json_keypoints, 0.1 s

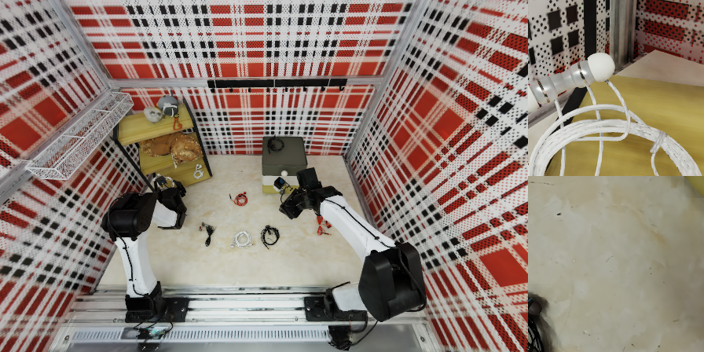R 334 -156 142, 37 41 -83, 76 -65 2, 52. L 490 410 71, 80 59 -13, 60 -80 2, 68. Camera -51 -69 794, 64 0 -77, -1 -100 -1
{"right": {"points": [288.9, -204.8, 241.9, 306.1, -132.6, 140.9, 360.9, -179.2, 142.6]}, "left": {"points": [394.2, 338.8, 86.6, 516.1, 374.4, 71.9, 463.7, 444.8, 70.5]}}

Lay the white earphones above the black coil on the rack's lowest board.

{"right": {"points": [267.6, -197.2, 210.4, 265.6, -129.6, 104.8, 327.9, -168.0, 104.3]}, "left": {"points": [411.2, 347.9, 64.3, 522.7, 396.5, 52.0, 495.9, 435.3, 52.4]}}
